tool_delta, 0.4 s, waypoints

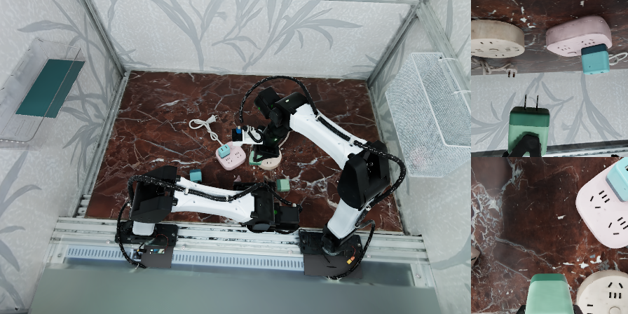R 75 764 410, -37 92 -12, 0 13 99, 26. L 58 763 325, -3 52 85, -100 -3 -2, 75. Camera 922, 1 88 47, 100 -1 0

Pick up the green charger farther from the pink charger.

R448597502482486490474 L525462518488544434501
